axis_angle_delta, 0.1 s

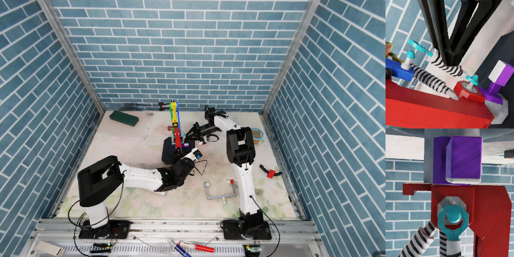R 420 -35 121, -20 92 -34, -97 -23 -5, 12. L 324 -8 132, 96 0 -28, -25 -50 -83, 35. Camera -151 -63 861, 65 -1 -76, 0 -100 1

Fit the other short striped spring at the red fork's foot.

right position: -0.2 0.2 0.2; rotation: 0.75 -0.62 0.24 0.7; gripper: 0.0
left position: 0.0 0.0 0.0; gripper: 3.5
